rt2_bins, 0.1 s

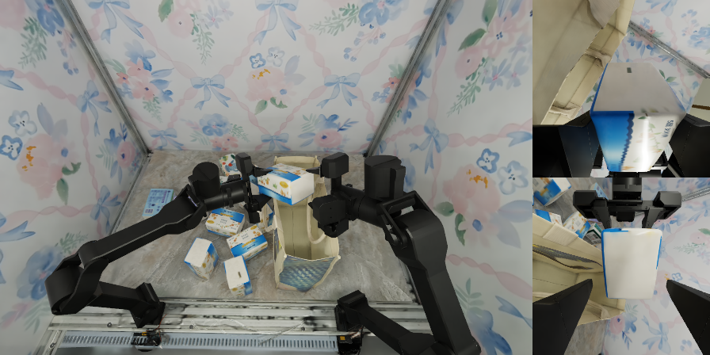R 217 -158 414, 64 61 -47, 49 14 86, 86. L 267 -66 368, 41 -91 -8, 50 14 86, 51. Camera -126 -51 867, 63 1 -77, 3 -100 1

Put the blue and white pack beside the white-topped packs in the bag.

0 131 131 126 128 128 128 0 128 128 128 128 128 128 225
